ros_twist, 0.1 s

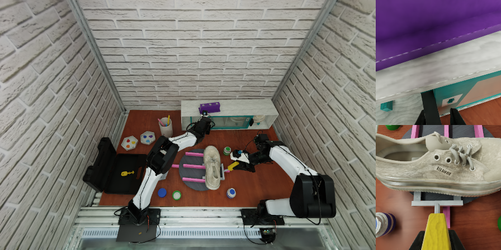R 221 -187 112, 0 69 -72, 100 -6 -5, 22. L 527 -39 95, 85 -21 -48, -24 -97 -1, 24. Camera -117 65 879, 63 0 -78, 0 -100 0

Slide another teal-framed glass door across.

right_twist: {linear: {x: 0.000, y: -0.001, z: 0.005}, angular: {x: 0.00, y: 0.00, z: 0.00}}
right_gripper: {position: 0.000}
left_twist: {linear: {x: 0.008, y: -0.136, z: 0.001}, angular: {x: -0.03, y: -0.12, z: -0.25}}
left_gripper: {position: 0.024}
